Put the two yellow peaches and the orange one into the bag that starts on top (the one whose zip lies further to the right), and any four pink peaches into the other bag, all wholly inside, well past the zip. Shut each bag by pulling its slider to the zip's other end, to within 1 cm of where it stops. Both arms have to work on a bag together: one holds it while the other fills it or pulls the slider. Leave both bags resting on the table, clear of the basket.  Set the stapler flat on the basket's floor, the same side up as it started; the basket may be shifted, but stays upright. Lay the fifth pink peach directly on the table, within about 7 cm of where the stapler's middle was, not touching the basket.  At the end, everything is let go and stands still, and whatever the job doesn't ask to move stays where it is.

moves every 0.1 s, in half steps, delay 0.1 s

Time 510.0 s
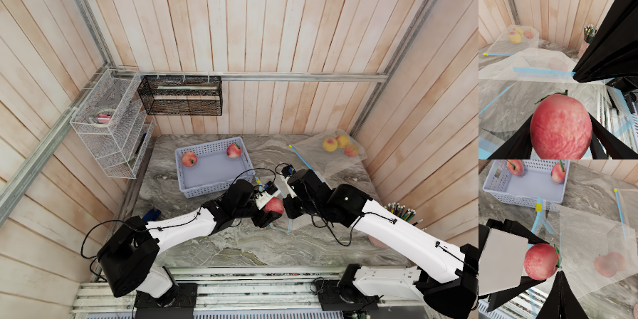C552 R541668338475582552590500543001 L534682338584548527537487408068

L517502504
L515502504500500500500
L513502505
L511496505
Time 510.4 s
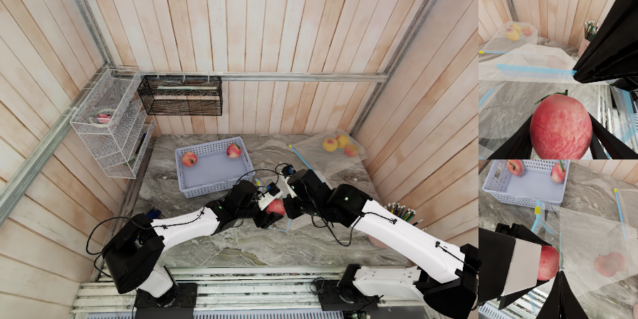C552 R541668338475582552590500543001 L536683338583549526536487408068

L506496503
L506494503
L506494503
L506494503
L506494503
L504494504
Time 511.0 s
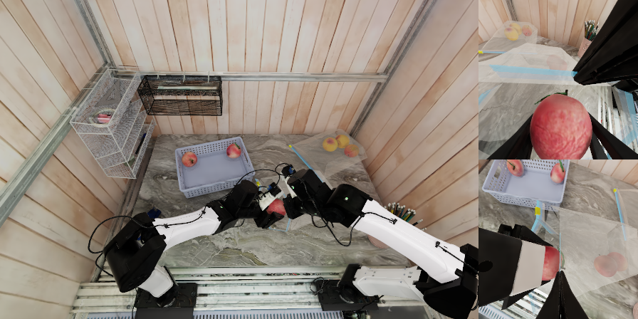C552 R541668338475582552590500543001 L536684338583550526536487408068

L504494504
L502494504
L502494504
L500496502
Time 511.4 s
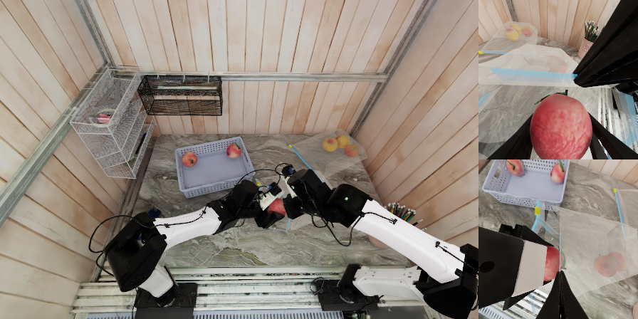C552 R541668338475582552590500543001 L536683338583549526537487408068

hold
hold
hold
hold
L500500500500500500514
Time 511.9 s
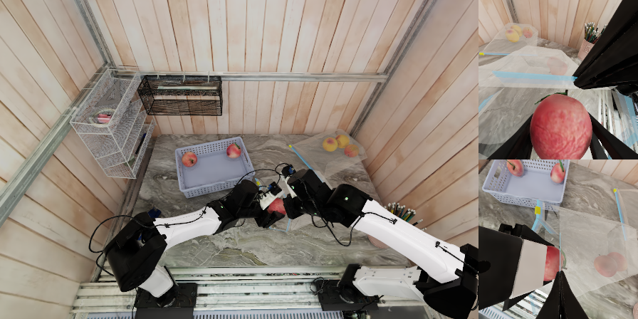C552 R541668338475582552590500543001 L537683338583548526537487408068

L500500500500500500514
L500500500500500500510
hold
hold
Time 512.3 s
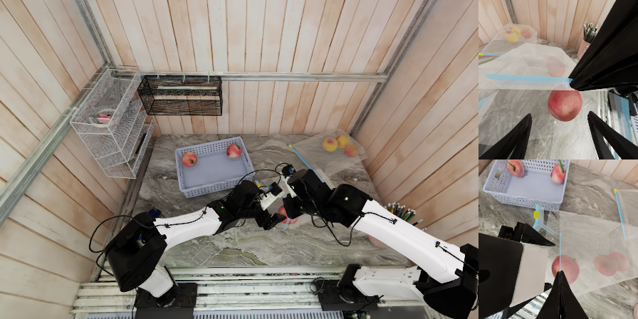C552 R541667338475582552590501543001 L537683338584548526536487408081

hold
L472494485496502504500
L449484472493506509500
L433480463491506511500
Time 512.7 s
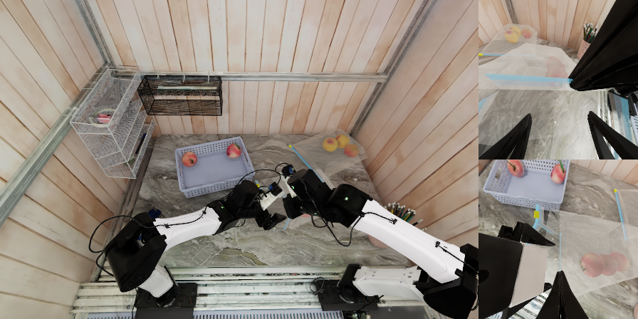C552 R541667338475582552590501543001 L535682337583549526536487408081

L416464471493510507500
L405464478493514507500
L407472500495512507500
L421474511497510506500
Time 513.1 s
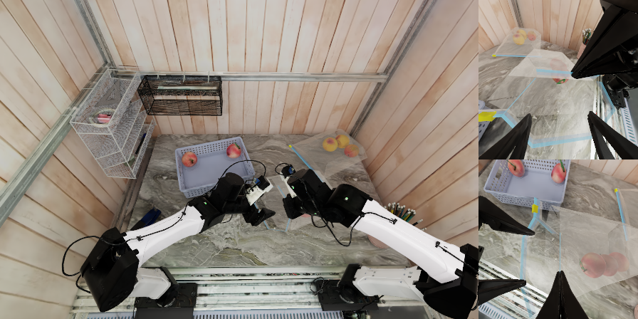C552 R541667338475582552590501543001 L522673339583549527538487408081

L438468517500510502500
L456474507500512502500
L462480518506506503500
L465486532513500505500
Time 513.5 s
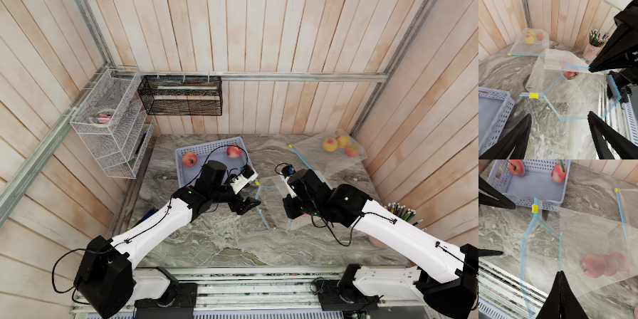C552 R541667338475582551590501543001 L513668346582550529539489408081

L461488551517492506500
L469494544513494505500
L470500552513492507500
L467500562517490506500
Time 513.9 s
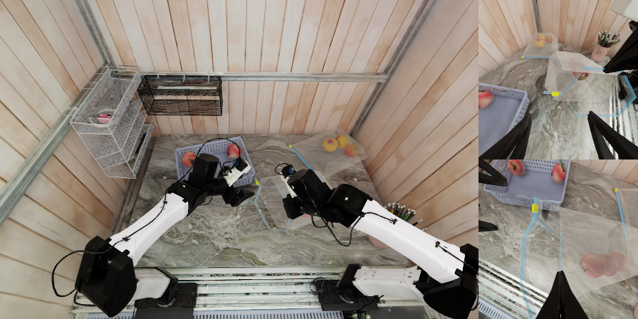C552 R541668338475582551590501543001 L507667354579549537544496410081

L462498575519486508500
L470494560517490506500
L473494563521490506500
L471496568523488506500
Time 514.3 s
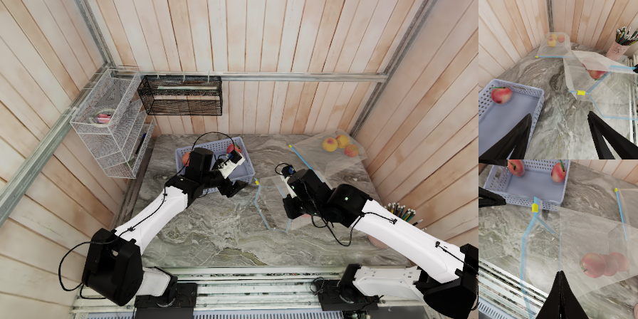C552 R541668338475582551590501543001 L502667364574549546551503414081

L467500582525484507500
L475498563519488506500
L479506565521488506500
L482514568523486506500
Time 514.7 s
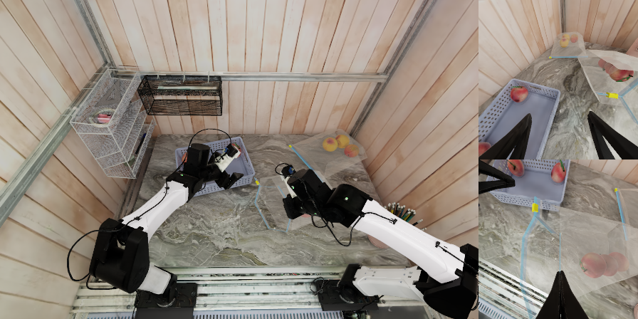C552 R541668338475582551590501543001 L498669375569547555558511419081

L479526579525484507500
L477540581523482507500
L476546577523482507500
L478548575523482507500
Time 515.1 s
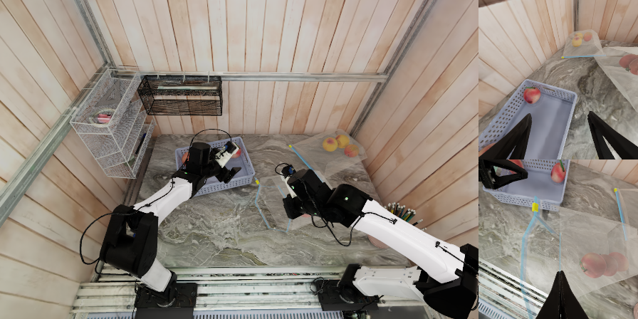C552 R541668338475582552590501543001 L495674387562543566564521426081

L478554571523480509500
L476560569521480510500
L473562567519480510500
L471562568519480510500
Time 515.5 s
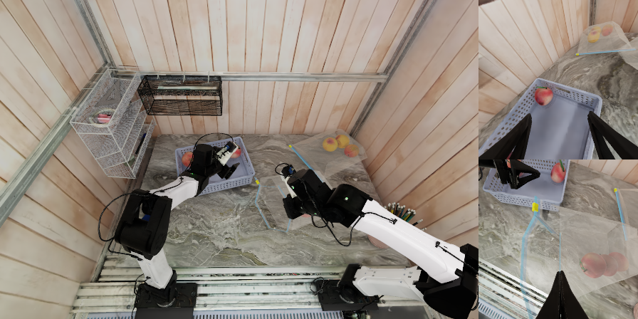C552 R541668338475582552590501543001 L493684398554540575570529435081

L472558570519480510500
L474550571521480510500
L482522552519486508500
L485514548517488506500
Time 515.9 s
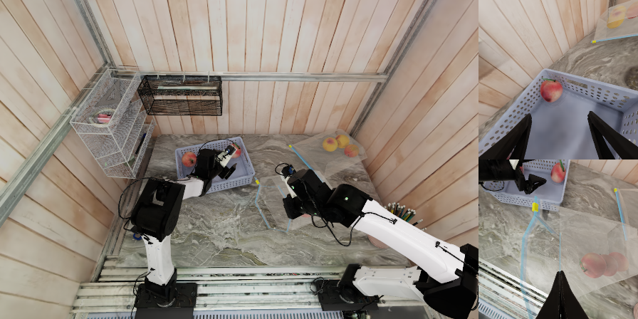C552 R541668338475582552590501543001 L489696408544539581574536443081

L487510542515492504500
L489520544513492505500
L488532534509492505500
L489532525505494506500
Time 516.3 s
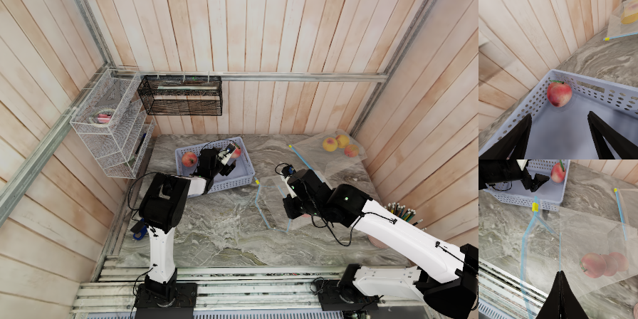C552 R541668338475582552590501543001 L488698414540535585575540448081

L490522521505494506500
L492514519507496505500
L492512517506496503500
L495518509502500504500
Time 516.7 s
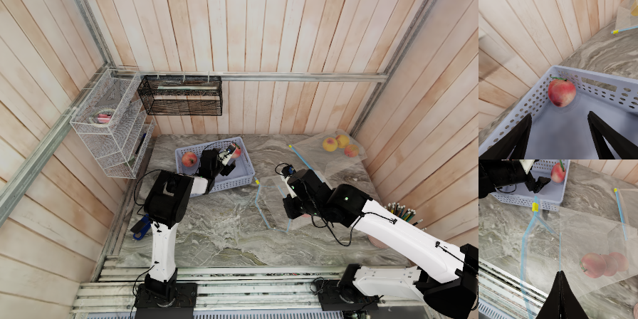C552 R541668338475582552590501543001 L488701416538534586576542450081

L496522502496500502500
L498524498494502503500
L498520500
L498520498
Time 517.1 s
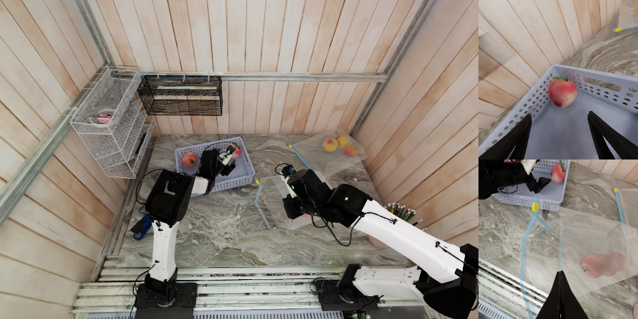C552 R541668338475582552590501543001 L488702417538534586576542451081

L496522498494502503500
L496522496494502503500
L496522496494502503500
L498522496494502503500
L500520496494502503500
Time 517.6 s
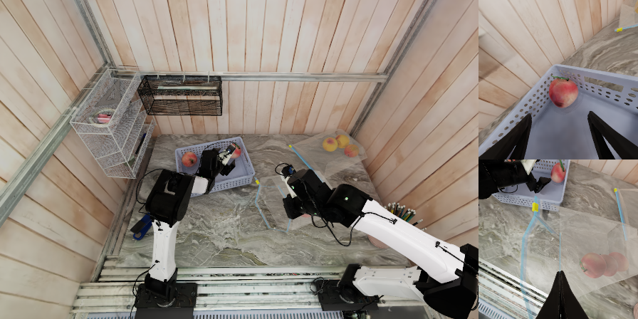C552 R541668338475582552590501543001 L487703417537534586576542451081

L502514496
L502506496
hold
hold
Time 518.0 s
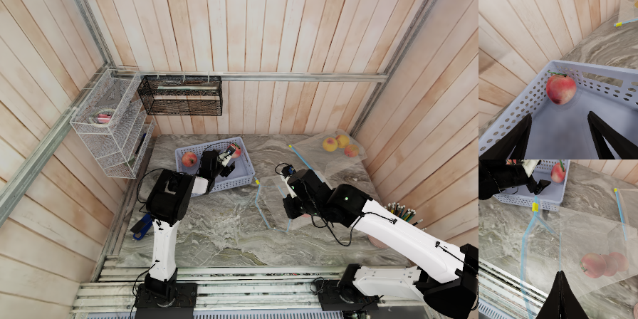C552 R541668338475582552590501543001 L487705417538536585575542449081

hold
L504522520493490511500
L508546537486482522500
L508548537486482522500
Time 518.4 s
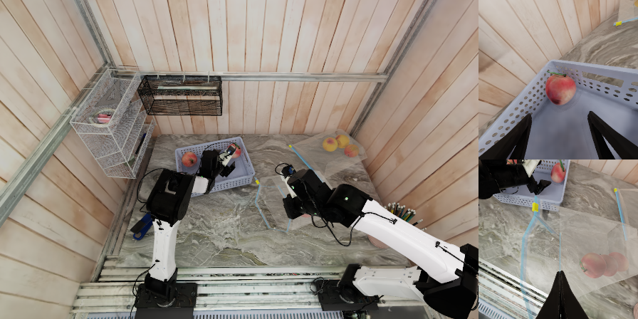C552 R541668338475582552590501543001 L487706420535538586575543450081

L518554534482488518500
L522554532481496512500
L517542530485498508500
L515536526487498508500
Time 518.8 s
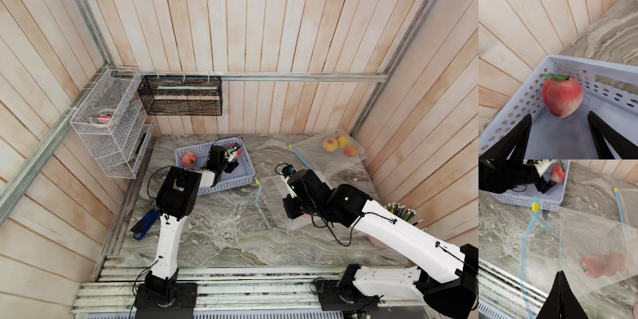C552 R541668338475582552590501543001 L491712427530546584574544450081

L512534521487498506500
L515528526489498505500
L512524517491498505500
L509520511494498505500
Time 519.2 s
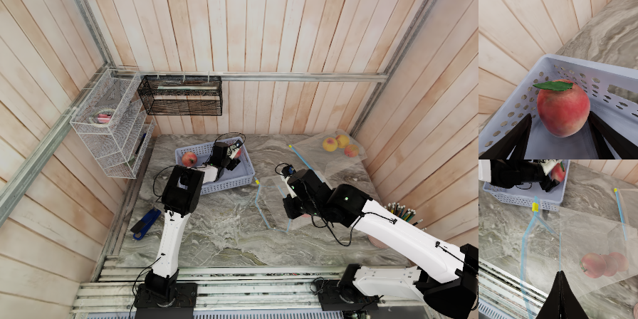C552 R541668338475582552590501543001 L492715432529550582573543448081

L509516509
L510512513
L512508515
L512506515
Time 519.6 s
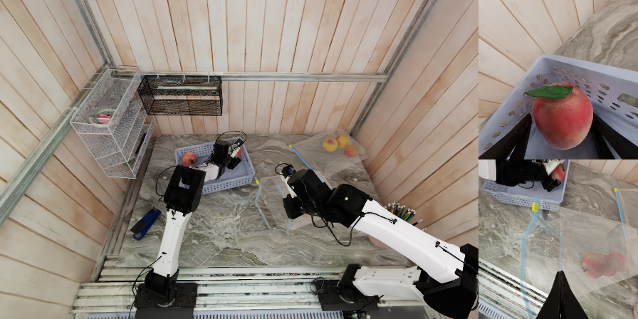C552 R541668338475582552590501543001 L493716434528551581573543447081

L511506513500498502500
L509506509
L506508503500498502495
L506506501500498502495
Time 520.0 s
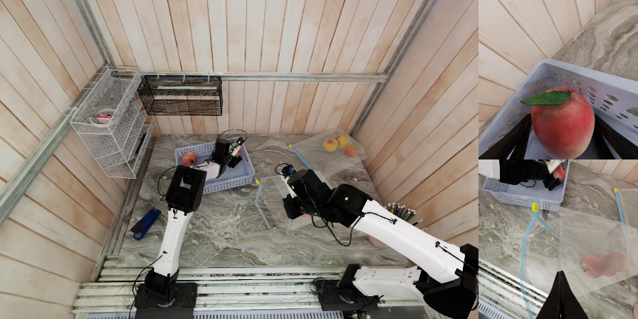C552 R541668338475582552590501543001 L493716436528551581573543447080

L506504501500498502491
L506504501500498500491
L506504501500498500491
L506502499500498500491
